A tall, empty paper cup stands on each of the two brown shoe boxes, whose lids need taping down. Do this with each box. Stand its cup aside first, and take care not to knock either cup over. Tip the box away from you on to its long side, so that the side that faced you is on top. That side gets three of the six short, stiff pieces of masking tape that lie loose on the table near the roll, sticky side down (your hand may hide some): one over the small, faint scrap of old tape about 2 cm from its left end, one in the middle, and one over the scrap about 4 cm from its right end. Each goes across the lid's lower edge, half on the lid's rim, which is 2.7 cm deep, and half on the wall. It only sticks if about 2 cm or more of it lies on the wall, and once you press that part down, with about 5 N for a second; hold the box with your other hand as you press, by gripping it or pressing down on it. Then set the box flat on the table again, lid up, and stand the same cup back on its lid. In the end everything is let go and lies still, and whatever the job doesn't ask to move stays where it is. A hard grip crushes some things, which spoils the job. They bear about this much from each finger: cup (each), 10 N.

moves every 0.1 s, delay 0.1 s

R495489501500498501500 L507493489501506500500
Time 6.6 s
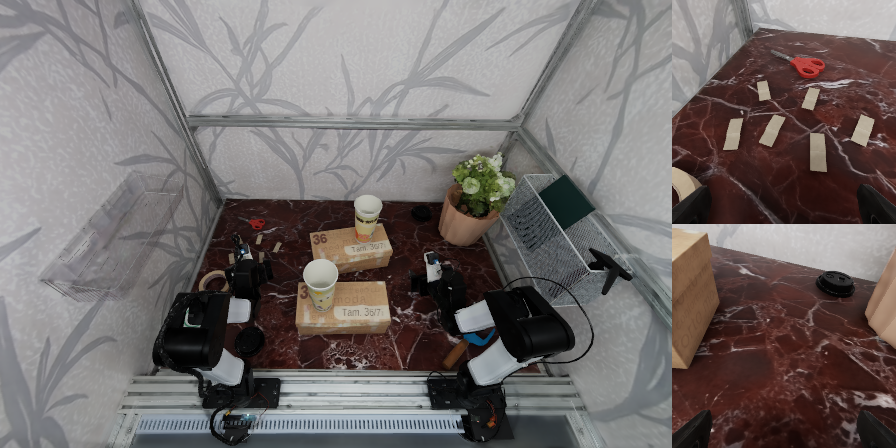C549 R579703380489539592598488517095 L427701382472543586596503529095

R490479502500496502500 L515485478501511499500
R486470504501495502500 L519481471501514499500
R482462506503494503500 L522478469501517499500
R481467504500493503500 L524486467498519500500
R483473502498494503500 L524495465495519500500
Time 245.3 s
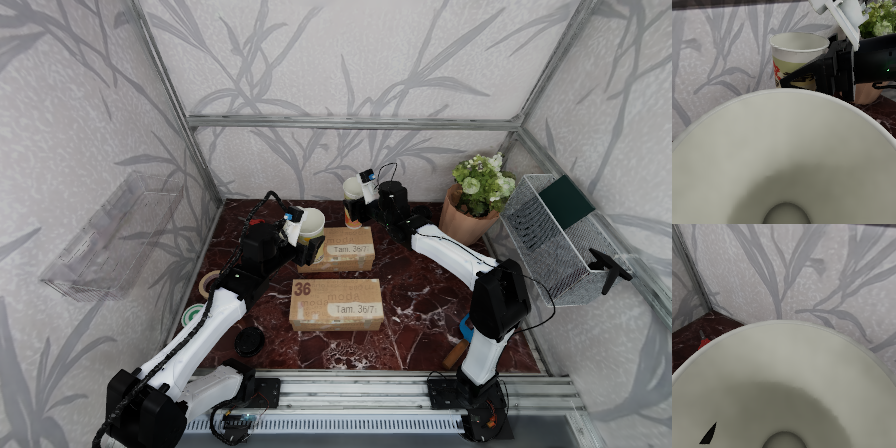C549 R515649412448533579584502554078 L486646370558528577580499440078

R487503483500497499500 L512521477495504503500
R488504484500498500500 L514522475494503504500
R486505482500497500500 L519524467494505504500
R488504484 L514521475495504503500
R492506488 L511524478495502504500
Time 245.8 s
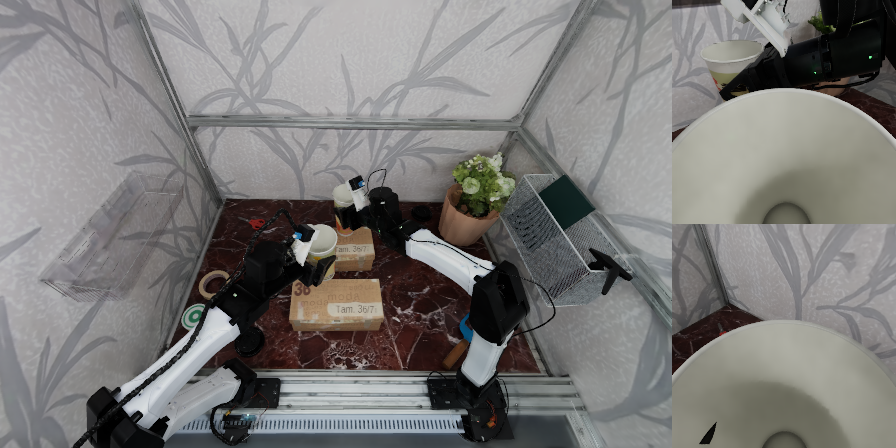C549 R508651405444534575581501559078 L493645356566527570573499432078

R496508491 L512528479495502504500
R497508493502500501500 L513529478495503505500
R497509494 L508534488495501504500
R498508496503500502500 L501536500496498504500
R500510497503501502500 L500540505496497504500
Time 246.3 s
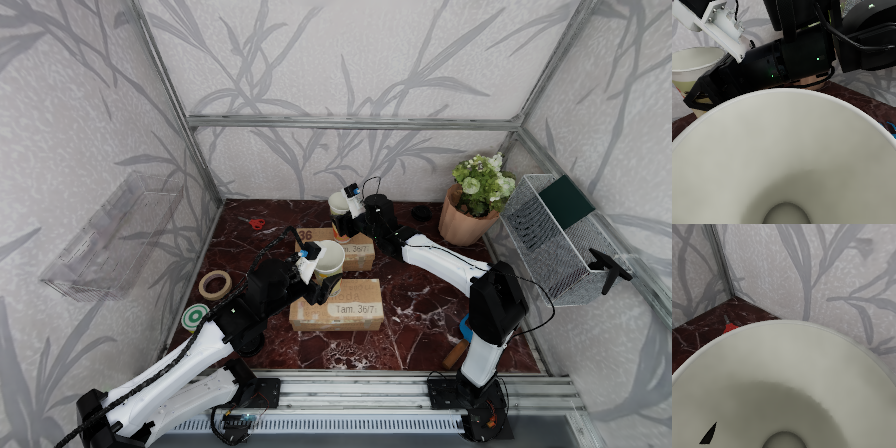C549 R506656403443536574580501560078 L497649347569529566569499428078

R499507498503501502500 L502529505497498503500
R499505498503501502500 L503521505
R499505499503501502500 L504517505
R499508499 L504520504
R500510499 L503521503
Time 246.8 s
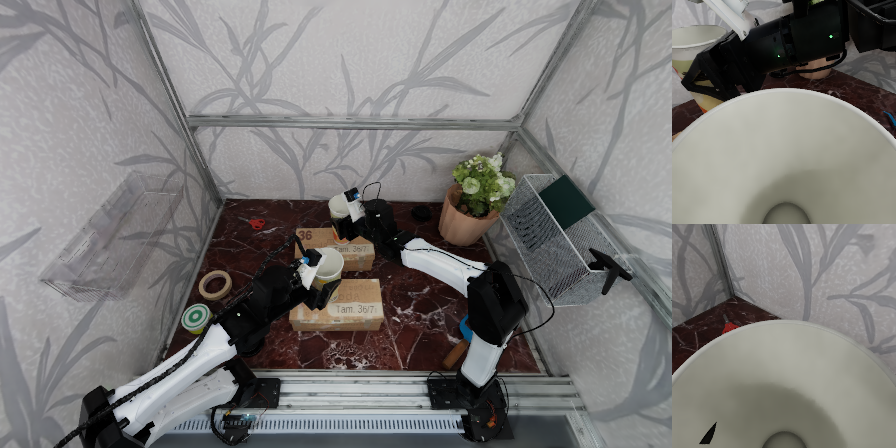C549 R506659402443534575580501560078 L496657347567532567571499429078

R499510499 L503519503
R499512499 L503519503
R499513499 L503519503
R499512499 L503516503
R499511499 L503513503
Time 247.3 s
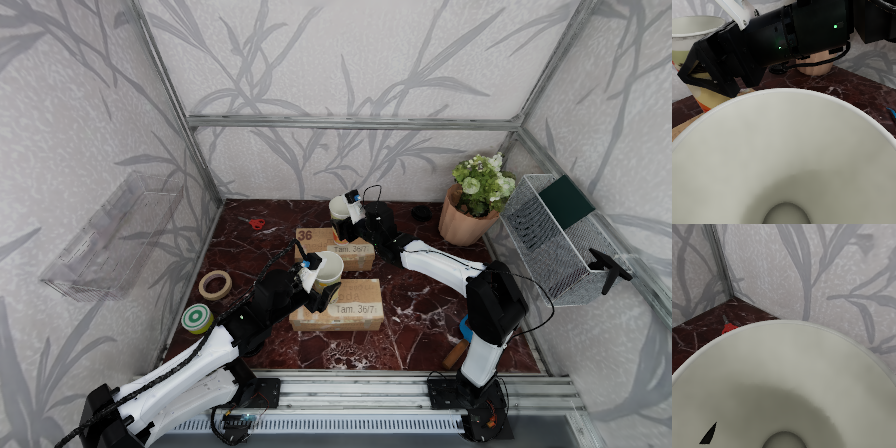C549 R506660402443533575580501560078 L496661347567532567571499429078

R499510499 L503511503
R499511499 L503512503
R499510499 L503512503
R499506500 L503513502
R499504501 L502512502
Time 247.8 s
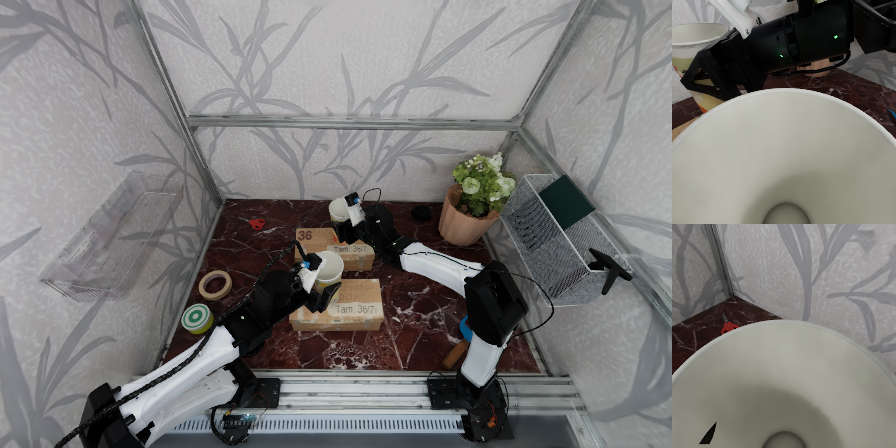C549 R506662402443532576580501560078 L497661347567531567571499429078

R500504501 L502509501
R500504500 L501503501
R500503500
R500502500
hold
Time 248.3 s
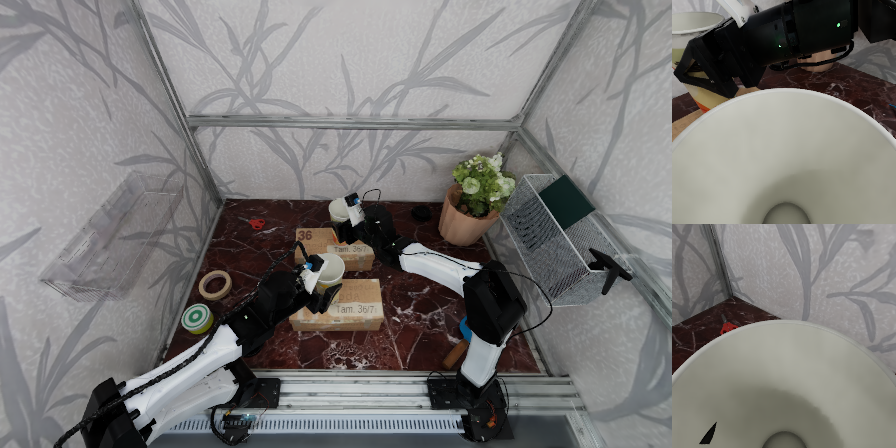C549 R506662402443532576580501560078 L497664348567533567571499430078

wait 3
L500502500
L500504500
R500500500499499500517 L500504500500500500517
R500500500499499500517 L500503500500500500517
R500500499499499500510 L500502500500500500510
hold
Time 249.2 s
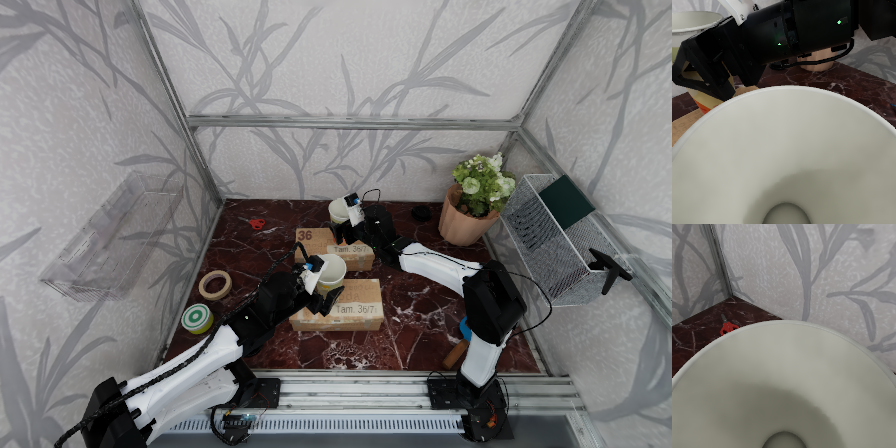C549 R506662402443532576580501560093 L497664348567533567571499430093

hold
hold
R506499493 L493501493
R511499486 L487501487
R519497474 L477499477
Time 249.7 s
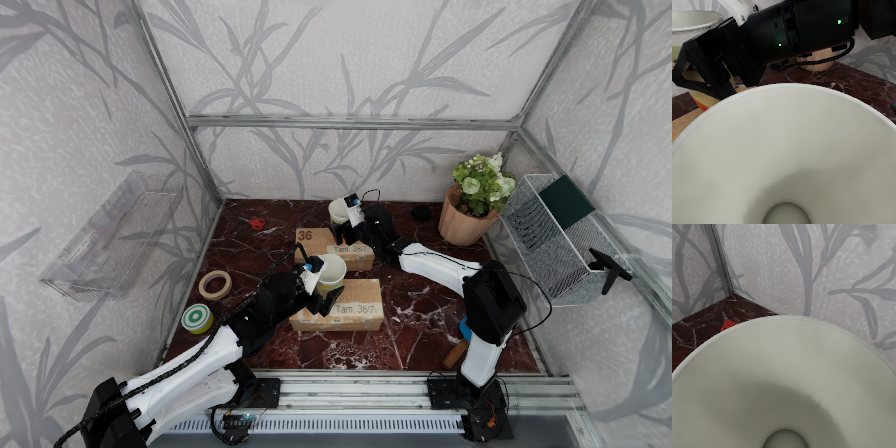C549 R506664401443534575580501560093 L497665347567532567571499430093

R524487467 L473498472
R520475473505500503500 L477502476
R517471477506500504500 L479508479496500504500
R515478481505500503500 L482512482495500505500
R515486481503501502500 L483512482495500505500
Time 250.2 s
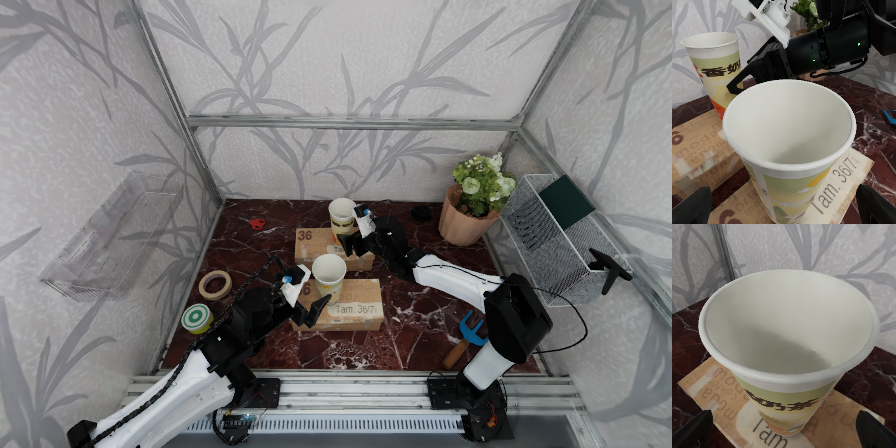C549 R513664391443536574580501560093 L488659339568526568571499430093

R513486484503501502500 L485509484496500504500
R511485486503500502500 L487508487496500503500
R511487488503500502500 L489506489497500503500
R510489489 L490504490498500503500
R509491489 L490502491
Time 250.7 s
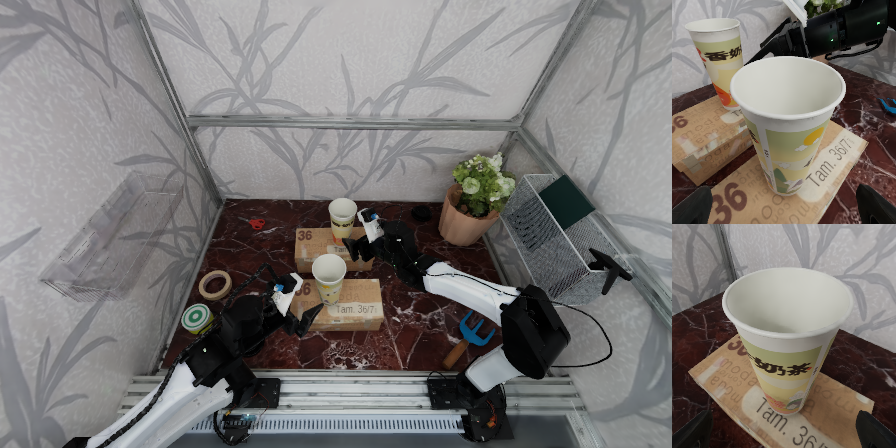C549 R517662386443534575580501560093 L483661334568529568571499430093

R508490489 L491500491
R508490489 L491498491
R507490491 L493497493
R505491493 L495496495
R504493495 L496495497
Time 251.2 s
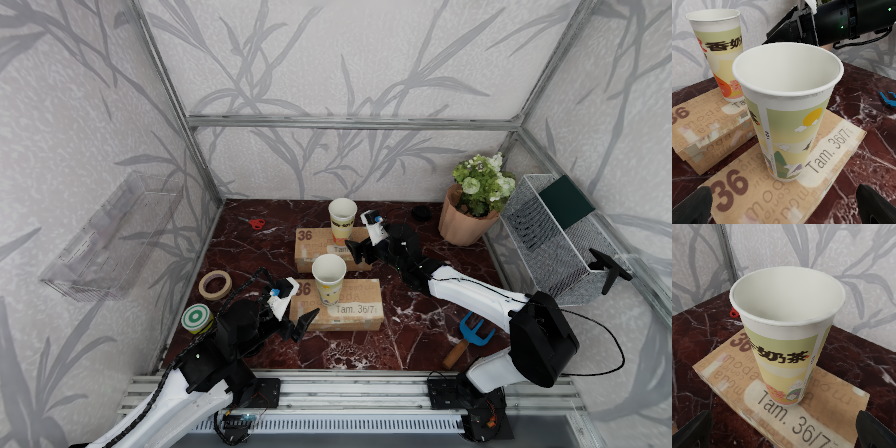C549 R518661384443534575580501560093 L481663332567531567571499430093

R504494496 L497494497
R504494496 L497493497
R504494495 L497492498
R503494496 L497493498
R502495498 L498495499
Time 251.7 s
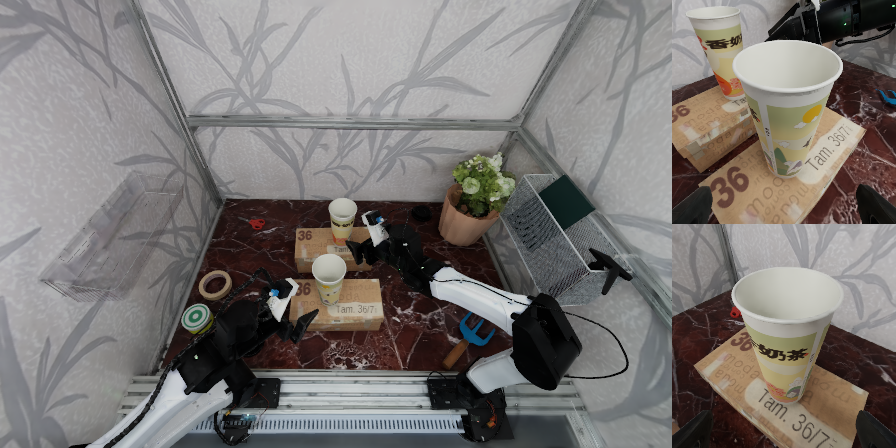C549 R519661383443533575580501560094 L481662331567532567571499430093

R500498500 L499498499
hold
hold
hold
hold
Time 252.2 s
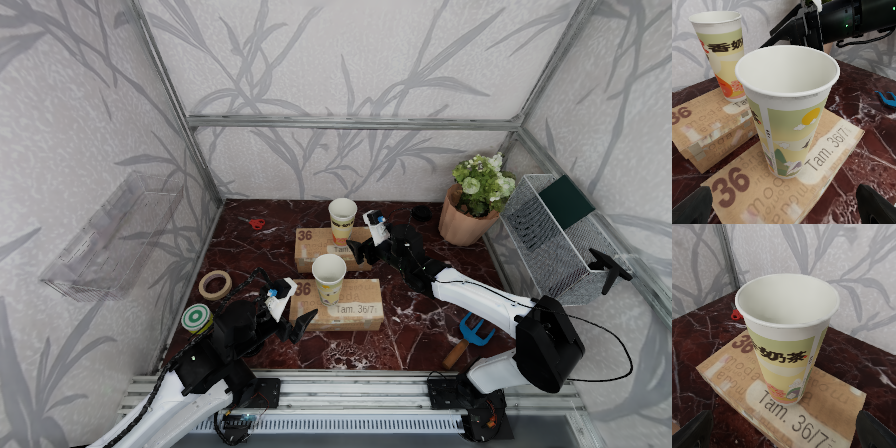C549 R519659383443532575580501560094 L480661331567531567571499430093

hold
hold
hold
hold
hold
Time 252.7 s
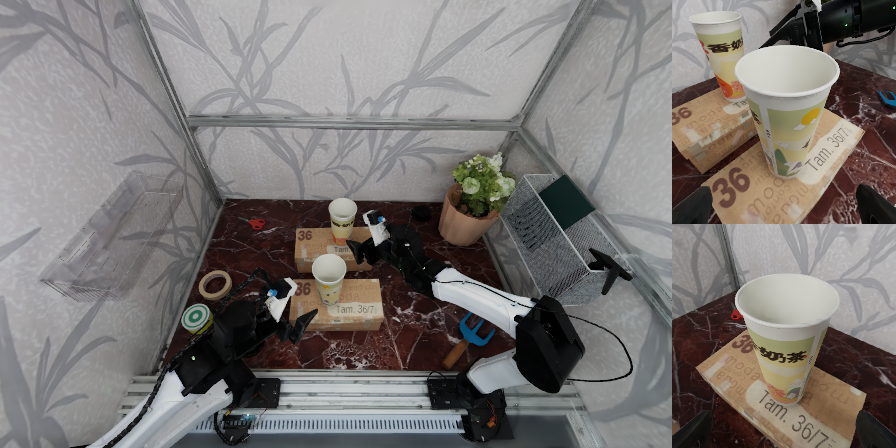C549 R519659383443532575580501560094 L480661331567531567571499429093

hold
hold
hold
hold
hold
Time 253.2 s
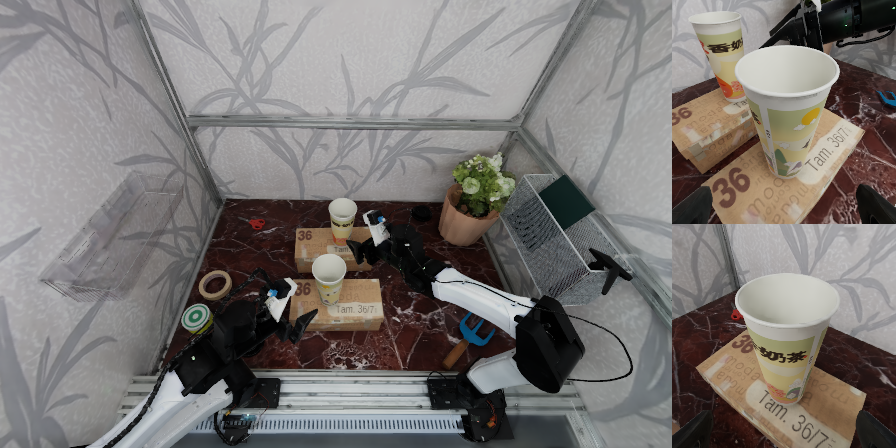C549 R519659383443532575580501560094 L480661331567531567571500429093

done
